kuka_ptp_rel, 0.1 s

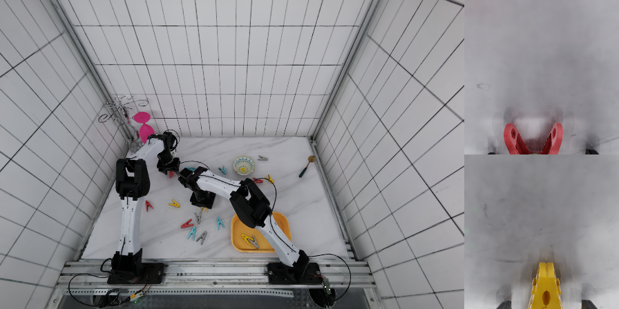R joints 53 138 114 -67 -1 67, 277 63 18, -1 -1 -100, -24 -97 1, 47. L joints -6 142 121 -70 0 -5, 472 259 15, -1 0 -100, -1 -100 0, 54. Camera -134 -63 887, 64 0 -77, 0 -100 0

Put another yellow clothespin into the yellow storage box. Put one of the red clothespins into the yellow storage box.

R: GRIP(42.1)
L: GRIP(49.5)
